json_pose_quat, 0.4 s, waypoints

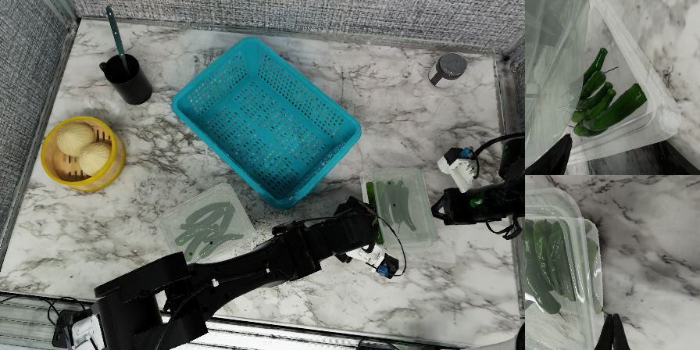R 316 -350 50, 0 33 -94, 17 -93 -32, 0. L 276 -204 39, 39 -66 -65, -70 25 -67, 78. Camera 148 -3 756, 28 3 -96, 11 -99 0
{"right": {"position": [0.316, -0.350, 0.050], "rotation": [0.166, -0.982, -0.085, -0.014], "gripper": 0.000}, "left": {"position": [0.276, -0.204, 0.039], "rotation": [0.006, -0.447, 0.789, -0.420], "gripper": 0.078}}

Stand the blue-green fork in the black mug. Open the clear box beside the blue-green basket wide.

{"right": {"position": [0.319, -0.355, 0.050], "rotation": [0.156, -0.984, -0.087, -0.018]}, "left": {"position": [0.279, -0.195, 0.067], "rotation": [0.046, -0.454, 0.825, -0.334], "gripper": 0.079}}
